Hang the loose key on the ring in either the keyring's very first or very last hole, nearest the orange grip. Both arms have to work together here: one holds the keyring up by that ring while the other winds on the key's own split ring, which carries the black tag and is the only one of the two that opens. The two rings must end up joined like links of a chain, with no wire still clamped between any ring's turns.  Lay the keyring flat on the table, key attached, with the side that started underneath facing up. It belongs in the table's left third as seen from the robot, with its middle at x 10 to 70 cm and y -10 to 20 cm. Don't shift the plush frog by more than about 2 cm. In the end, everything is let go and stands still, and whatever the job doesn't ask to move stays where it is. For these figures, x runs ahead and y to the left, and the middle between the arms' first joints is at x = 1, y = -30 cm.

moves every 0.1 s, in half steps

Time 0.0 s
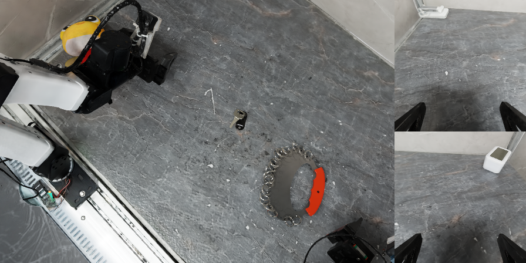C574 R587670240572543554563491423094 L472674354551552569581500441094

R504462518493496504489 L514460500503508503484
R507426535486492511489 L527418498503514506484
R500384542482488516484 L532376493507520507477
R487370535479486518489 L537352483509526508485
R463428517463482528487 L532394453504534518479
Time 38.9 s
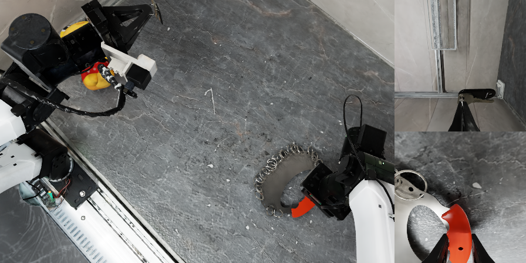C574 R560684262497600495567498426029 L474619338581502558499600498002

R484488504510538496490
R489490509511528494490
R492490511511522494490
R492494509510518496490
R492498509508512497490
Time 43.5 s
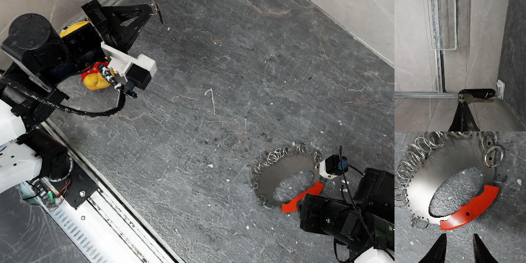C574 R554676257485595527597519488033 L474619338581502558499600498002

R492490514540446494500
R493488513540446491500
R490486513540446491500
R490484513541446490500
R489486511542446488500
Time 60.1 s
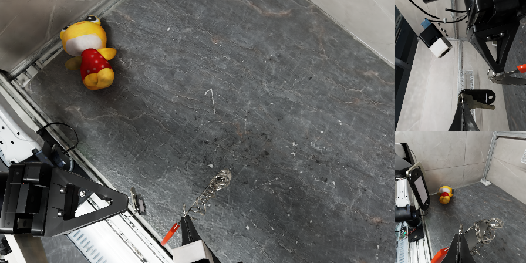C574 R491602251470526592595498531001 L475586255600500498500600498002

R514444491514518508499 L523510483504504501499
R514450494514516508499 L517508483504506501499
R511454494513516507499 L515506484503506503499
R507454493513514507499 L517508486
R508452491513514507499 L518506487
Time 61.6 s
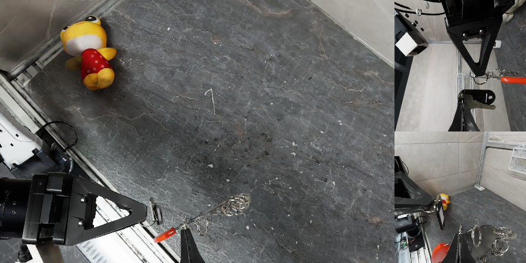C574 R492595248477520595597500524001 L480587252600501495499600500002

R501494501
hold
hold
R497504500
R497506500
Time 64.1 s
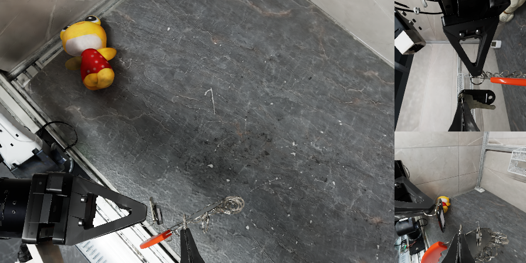C574 R492594248477518596597501524001 L480587252600501495499600500002

R500504500
R500504500
R500504500
R500504500
hold
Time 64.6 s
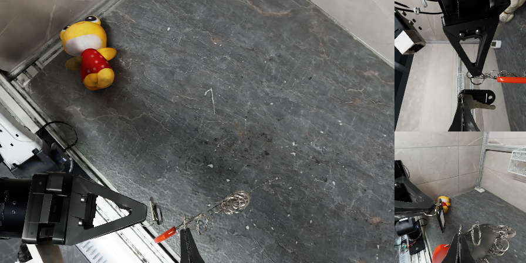C574 R492594248477518596597501524001 L480587252600501495499600500002

R500504500
hold
hold
hold
hold
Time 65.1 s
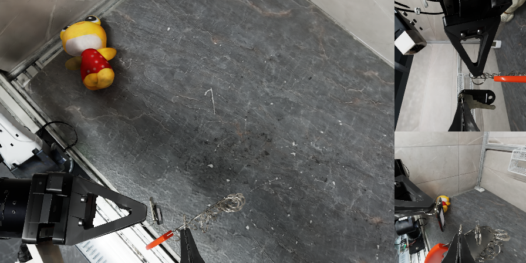C574 R492594248477518595597500524001 L480587252600501495499600500002

hold
hold
hold
hold
hold
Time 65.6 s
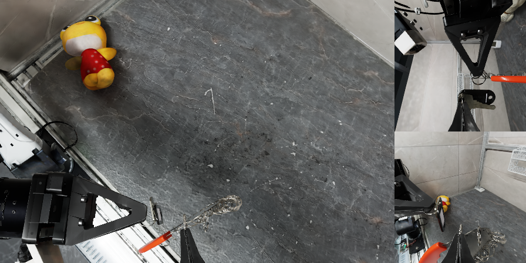C574 R492594248477518595597500524001 L480587252600501495499600500002

hold
hold
hold
hold
hold
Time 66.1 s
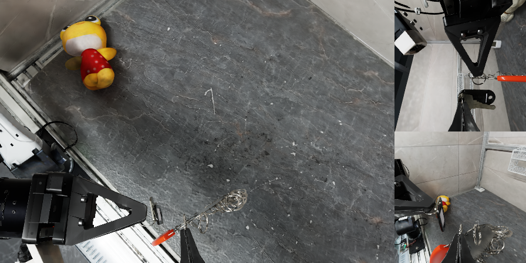C574 R492594248477518595597500524001 L480587252600501495499600500002

hold
hold
hold
hold
hold
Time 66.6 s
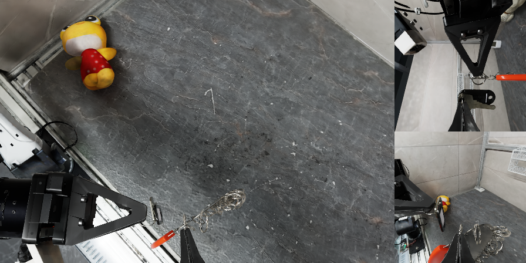C574 R492594248477518595597500524001 L480587252600501495499600500002

hold
hold
L510504504501490499505
L523506508501482499500
L531510511500476500500
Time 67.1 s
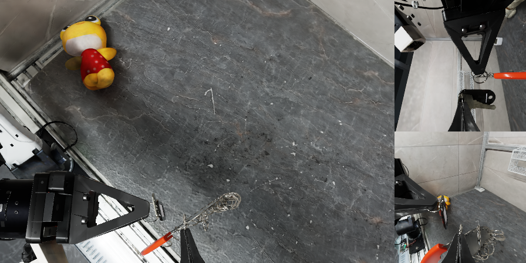C574 R492594248477518595597500524001 L481587254600501501499600500002

L535514510500474500500
L523508506499480499500
L520502506497482497500
L520502503497482497500
L518500504497482497500
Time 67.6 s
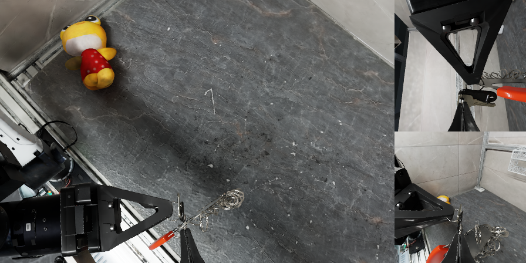C574 R492594248477518595597500524001 L487590253599503513497600502002

L514498503497486497500
L510496499496490496500
L508494491496494496500
L508494486497496497500
L508496483
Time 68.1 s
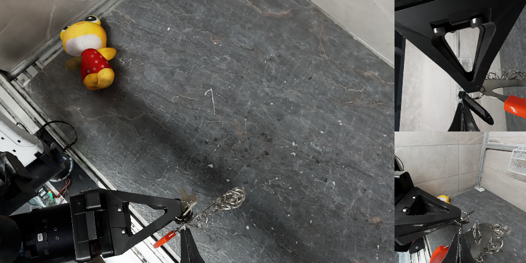C574 R492594248477519595597500524001 L489591254598502521498600501002

L506496486
L503498486
L501498487
L501498487
L501498487
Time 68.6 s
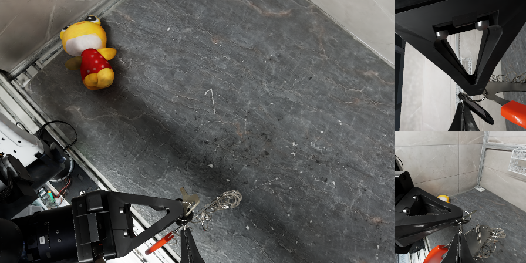C574 R492594248477519595597500524001 L489590253598502522498600501002

L501498487
L500498489
L500500492
L501502493
L501502496
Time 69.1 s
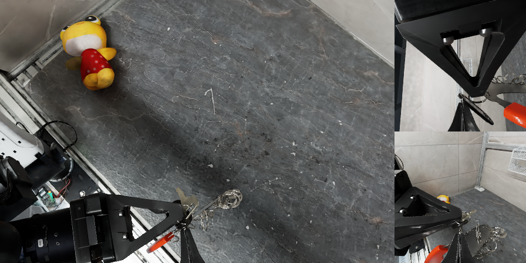C574 R492594248477519595597500524001 L489590253598501521499600500002

L501502496
L501502496
L501502496
L501502496
L501502496
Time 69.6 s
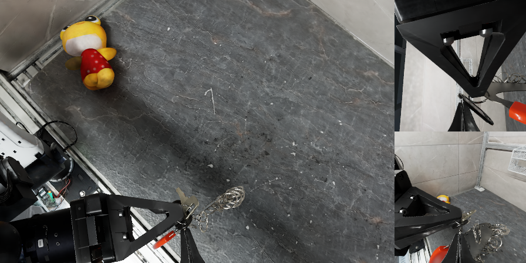C574 R492594248477519595597500524001 L489590253598501521499600500002

L501502496
L501502496
L500504497
L500504497
L500504497
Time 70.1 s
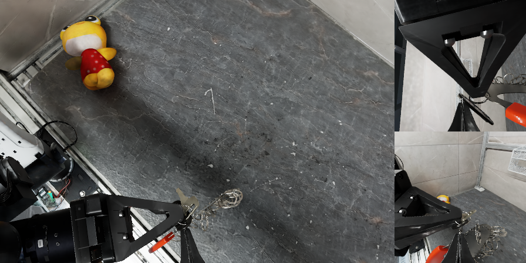C574 R492594248477519595597500524001 L489590252598501521499600500002

L500504497
L500504497
L500504497
L500504497
L500504497
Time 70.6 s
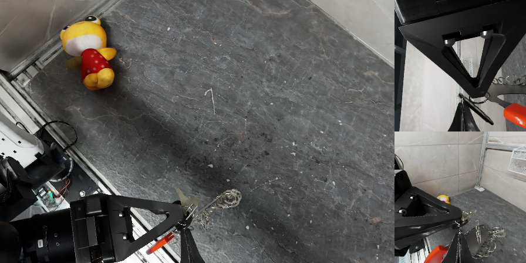C574 R492594248477519595597500524001 L489590252598501521499600500002

hold
hold
hold
hold
hold
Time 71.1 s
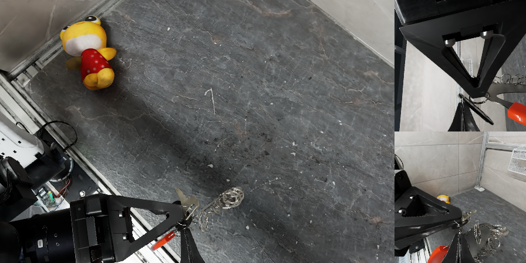C574 R492594248477519595597500524001 L489590252598501521499600500002

hold
hold
hold
hold
hold
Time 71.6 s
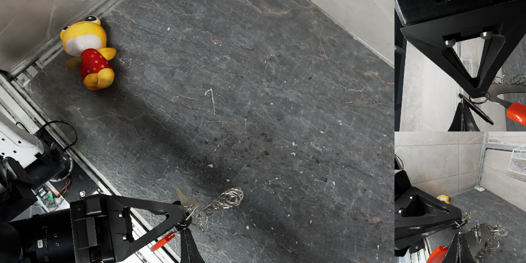C574 R492594248477519595597500524001 L489590252598501520499600500002

hold
hold
hold
hold
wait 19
L499500507487502496500
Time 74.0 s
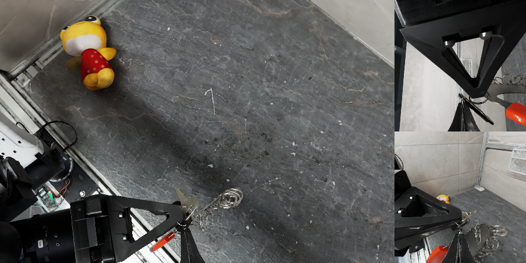C574 R492595248477519595597500524001 L489590252598501520499600500002

L499500513476506493500
L497498514472506492500
L499496518463504492500
L499492527453500490500
L499488533445496490500
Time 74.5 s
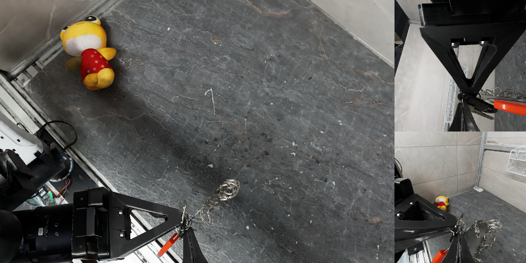C574 R492594248478518596597500522001 L489591251599501511501599483002

R496502499 L497488534441492492500
R497504497 L496490533438488495500
R499504499 L495488534436484496500
R499504499 L496488535435482498500
L497486534436480499500
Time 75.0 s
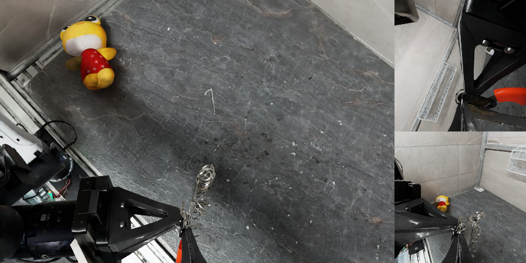C574 R492594248477518596597500523001 L489592252600503509501589455002

L499484535436478499500
L497482537436478499500
L495478540435476498500
L495478540435476498500
L496478538450476496500
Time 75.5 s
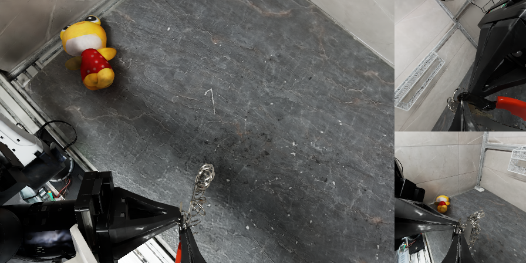C574 R492594248477519596597500523001 L489593252599510509501566425002

L496478538467478496500
L497476537482480496500
L497474537490480496500
L497474537493480496500
L497474537494480494500
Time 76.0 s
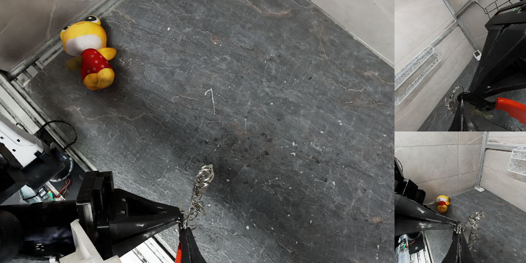C574 R492594248477519596597500523001 L489594252599512510501559419002

L496474533494482494500
L497478528497486494500
L497480525497488494500
L497480517496492493500
R499504499 L497482509496496496500
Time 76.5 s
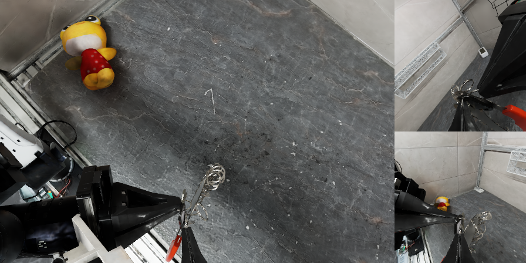C574 R492594248477518596597501523001 L489593256598512517506559420002

R499506499 L499484504496498496500
R500506497 L499488501
R501506499 L499496499
R501506499
R501504499
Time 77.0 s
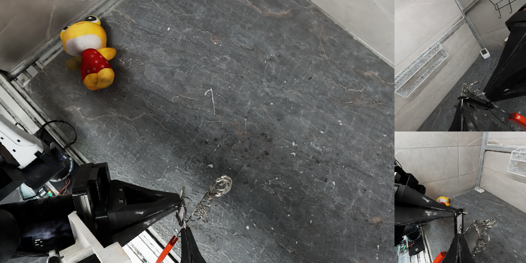C574 R492594248477518596597501523001 L489591256598511518508558419002

R501504499
R501506499
R501504499
R501504499
hold
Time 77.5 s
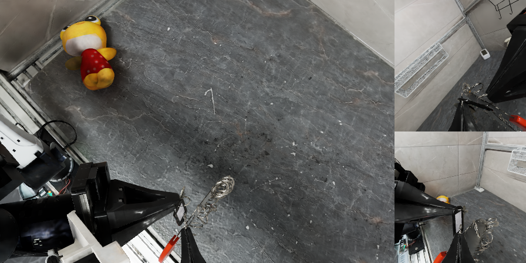C574 R492594248477518596597500523001 L488590256598510517509557418002

L501504499
hold
hold
L500504497
L500504497
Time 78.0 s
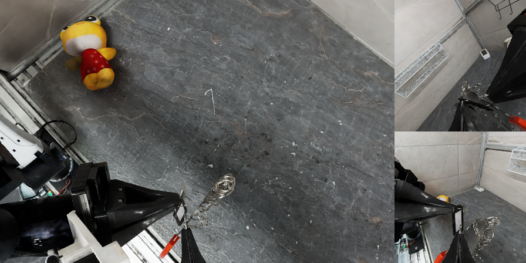C574 R492594248477519596597500523001 L488590256598510517509557418002

hold
hold
hold
hold
hold
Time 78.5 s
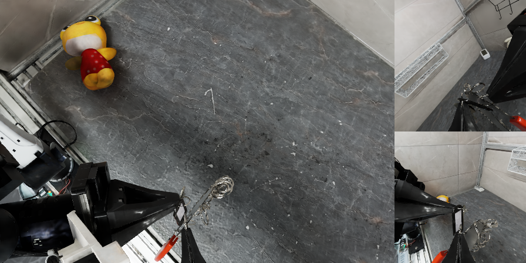C574 R492594248477519596597500523001 L488590256598510517509557418002

hold
hold
hold
hold
hold
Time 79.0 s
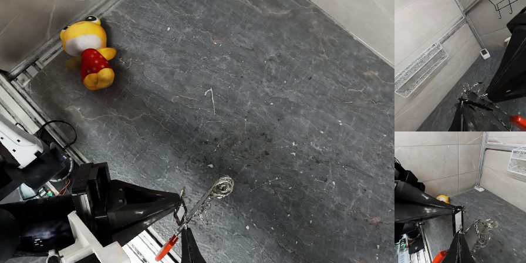C574 R492594248477519596597500523001 L488591256598510517509557419002

hold
hold
hold
hold
hold
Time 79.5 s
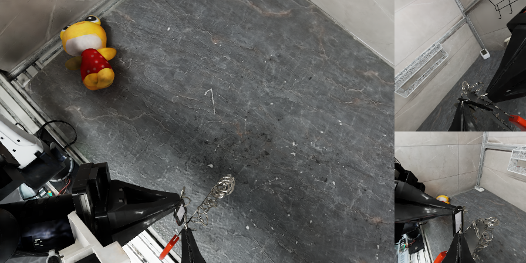C574 R492594248477519596597500523001 L488591256598510517509557419002

hold
hold
hold
hold
hold
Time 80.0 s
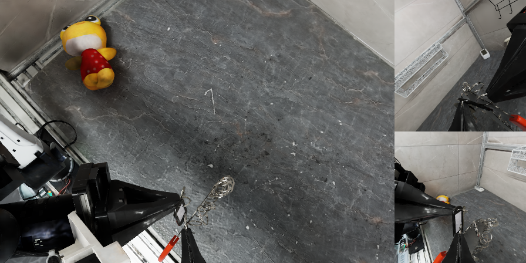C574 R492594248477519596597500523001 L488591256598510517509557419002

hold
hold
hold
hold
hold
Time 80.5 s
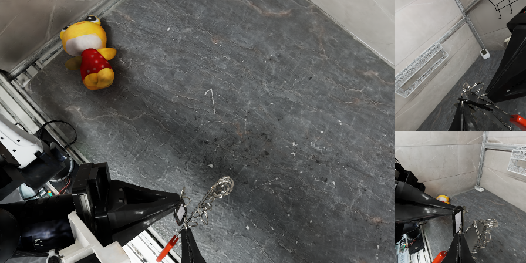C574 R492594248477519596597500523001 L488591256598510517509557419002

hold
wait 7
L496500516490506507500
L493502527483510514500
L492498528483510514500
L487488527480512517500
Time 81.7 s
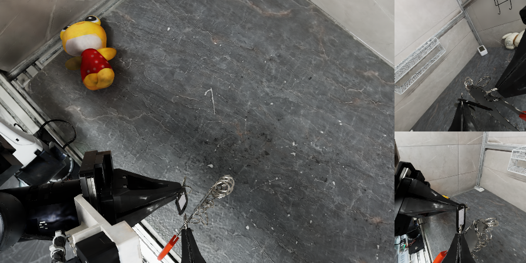C574 R492594248477519596597500523001 L489592260597517515504553415002

L486490520480514520500
L487494518482512524500
L486498511486512520500
L487502507487510530500
L489506506489508540500
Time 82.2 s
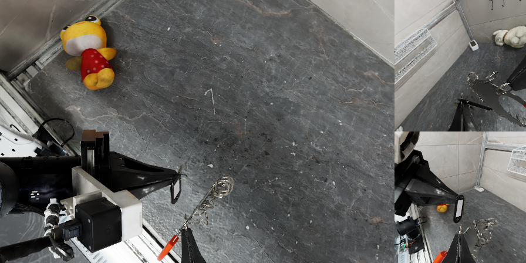C574 R492594248477519596597500523001 L488591263596528509495545411002

L490500507489504548500
L489508506489504554500
L484522504492504559500
L479526507495504562500
L473524507495504562500
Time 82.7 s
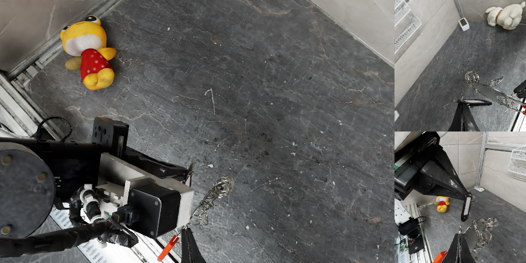C574 R492594248477519596597500523001 L491590264581558506482535408002

L469518509493502561500
L468520507495502545500
L466522506497504531500
L466520506500504520500
L475504506499502510500
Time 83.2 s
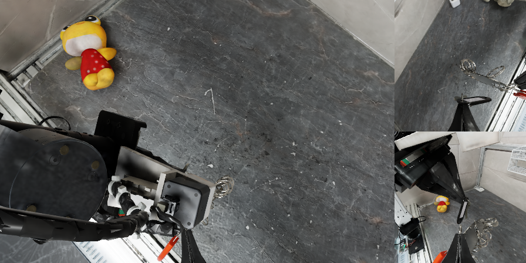C574 R492594248477519596597500523001 L489593265567574504475528407002

L483496506
L487492507
L492492506
L494494503
L496496501
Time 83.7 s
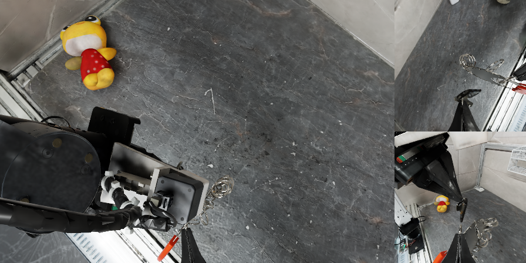C574 R492594248477519596597500523001 L487593266565576504474527407002

hold
hold
hold
hold
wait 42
L501500499504500484500
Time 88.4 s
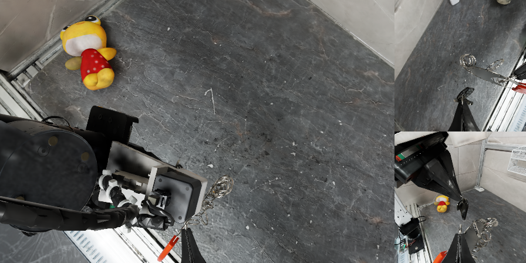C574 R492594248477519596597500523001 L487592266565576504474527407002

L501498496507502470500
L500492494510502456500
L506474494508502446500
L516466496508500441500
L521466496508498441500
